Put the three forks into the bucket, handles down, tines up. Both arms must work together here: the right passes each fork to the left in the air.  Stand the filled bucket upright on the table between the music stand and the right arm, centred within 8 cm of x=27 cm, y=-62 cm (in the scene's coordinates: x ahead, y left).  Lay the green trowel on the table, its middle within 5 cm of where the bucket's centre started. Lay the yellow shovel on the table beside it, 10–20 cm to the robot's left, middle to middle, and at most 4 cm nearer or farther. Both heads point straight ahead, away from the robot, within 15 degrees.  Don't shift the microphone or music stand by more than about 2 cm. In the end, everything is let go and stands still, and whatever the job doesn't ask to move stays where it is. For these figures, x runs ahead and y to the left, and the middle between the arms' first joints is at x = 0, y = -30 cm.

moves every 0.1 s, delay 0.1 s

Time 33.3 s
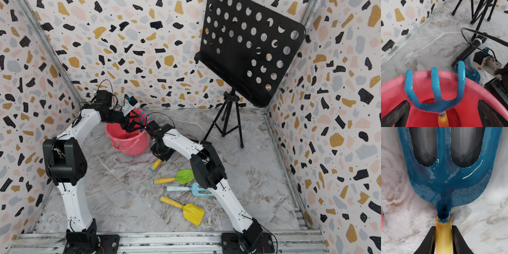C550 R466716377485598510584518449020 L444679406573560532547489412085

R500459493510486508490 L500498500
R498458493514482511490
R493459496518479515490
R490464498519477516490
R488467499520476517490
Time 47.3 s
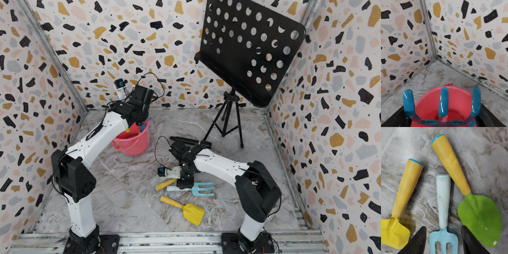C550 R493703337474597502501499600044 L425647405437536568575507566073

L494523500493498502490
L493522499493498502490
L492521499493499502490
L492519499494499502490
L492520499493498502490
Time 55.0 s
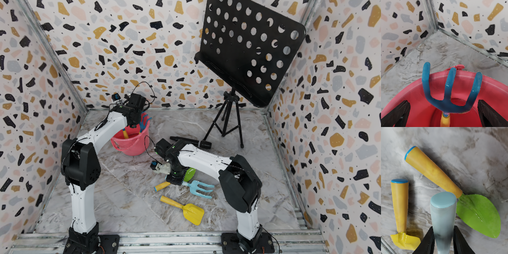C550 R487702340490599501534502594022 L415678411441560554573512567084

R489483498484524510490
R489484498483524509490
R489485497482524508490
R489484497482524508490
R489484497482524508490 L505490495
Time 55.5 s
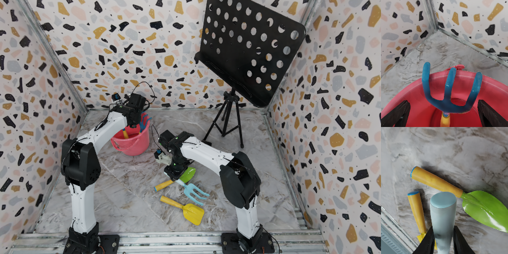C550 R485698342480597489559521578022 L415678411441560554573512567084

R489484497481524508490 L510481491
R489484498481523507490 L514471485
R488484498481523507490 L517466481502501498500
R488484497480523506490 L517467474501503497500
R488483497480523506490 L514464469501504495500
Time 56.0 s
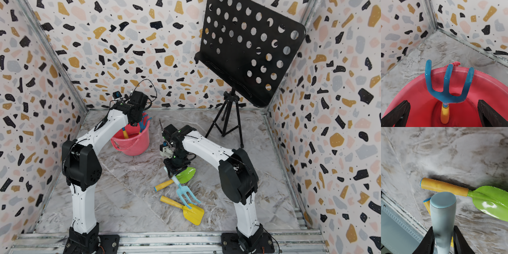C550 R483695343470593478577537552022 L420673408442561554574513566084

R488482498479523506490 L512461464503507491500
R489482498479523506490 L512464461503509488500
R489482498478522506490 L513472458502512486500
R488482498478522506490 L516477460501514486500
R487482499478521505490 L518482461501517486500
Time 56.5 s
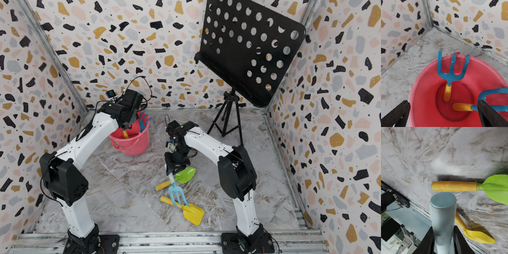C550 R480692345459586469586548519022 L423660393456567560581501558084

R487482499478521505490 L521482463503519485500
R488481499477521505490 L522482464505521485500
R489481499476521505490 L523480466506522485500
R489481500476520505490 L525480468508524485500
R488481500476520505490 L526481469509525486500
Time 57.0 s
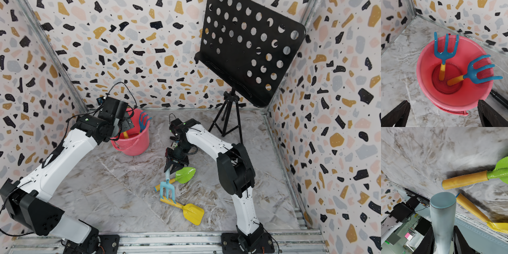C550 R478690346449577461586549484022 L428654377483570569591484539084

R488480500476520505490 L526484470510525487500
R488480500475519505490 L526483471512526488500
R488481501475519505490 L526484474513526489500
R488482502474518505490 L526483475514527489500
R487482502474518505490 L525483478516526490500
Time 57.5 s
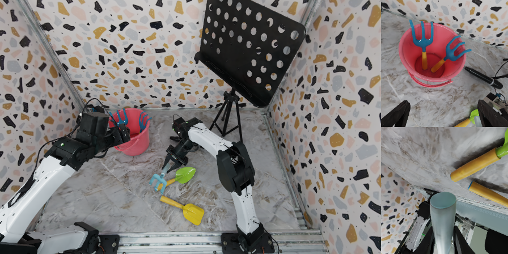C550 R476687347439566456578541452022 L434651364513564576594469510084

R488482502474518505490 L524484479517526491500
R488483502473517505490 L524485480518526492500
R490484501472516505490 L524484481519527493500
R490483502472516505490 L524484482521527494500
R490484502472515505490 L524484482522527494500
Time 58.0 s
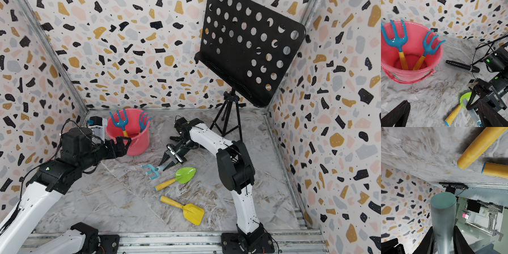C550 R473685348428552454565524428022 L439650355539550577590461479084

R490484502473514505490 L524485482523527495500
R490482502475513506490 L524484483524527495500
R492482502478511506490 L524485483524526496500
R493480503481510507490 L523485483525526497500
R494477503487507508490 L522486483526526498500
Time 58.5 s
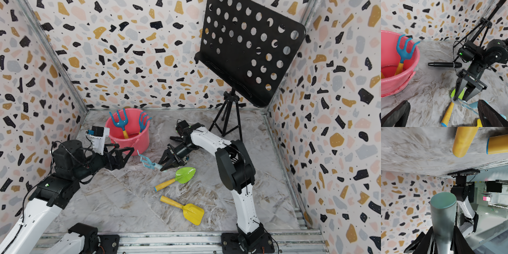C550 R471686348421540453551500414022 L445651349562533571578464449084

R496476502493504508490 L520486483527525498500
R498474501497501508490 L519487484527524498500
R499474499500500508490 L518488484526523499500
R500475499500500508490 L514486487522517499500
R499475499500500508490 L513486487521516499500
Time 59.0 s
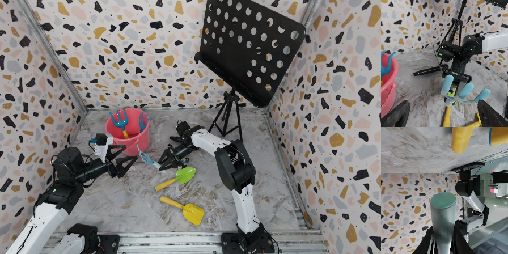C550 R470686349419536453548495413022 L450653345578518560563475426084

R500478499501500507490 L512489489519515499500
R500484499501500505490 L509493490517513500500
R500492499 L509494490517512500500
L509496490517512500500
R500503500 L507496492514510500500
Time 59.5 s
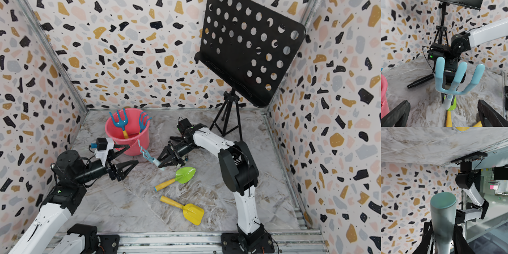C550 R470680349417531454548499412022 L452652343584510553554486417084

R500504500 L506495492513509500500
R500504500 L506494492513509500500
R500504500 L505496492511508500500
R500503500 L504496493509506500500
R500503500 L502495494507504500500
